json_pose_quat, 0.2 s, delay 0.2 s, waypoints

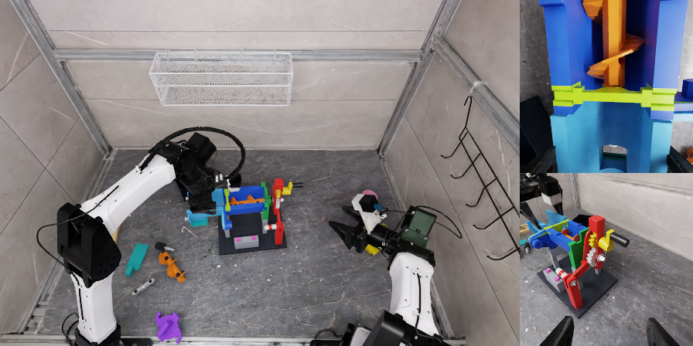R 287 -287 217, 65 72 -25, 74 -67 0, 60. L 374 73 169, 15 -23 -96, -98 -14 -12, 77. Camera -115 -77 873, 65 1 -76, 1 -100 0
{"right": {"position": [0.287, -0.287, 0.217], "rotation": [0.249, -0.722, -0.318, -0.561], "gripper": 0.060}, "left": {"position": [0.374, 0.073, 0.169], "rotation": [0.036, 0.742, -0.655, 0.133], "gripper": 0.077}}

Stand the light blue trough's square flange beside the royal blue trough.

{"right": {"position": [0.287, -0.286, 0.217], "rotation": [0.249, -0.721, -0.319, -0.563]}, "left": {"position": [0.373, 0.074, 0.165], "rotation": [0.031, 0.753, -0.648, 0.111], "gripper": 0.036}}
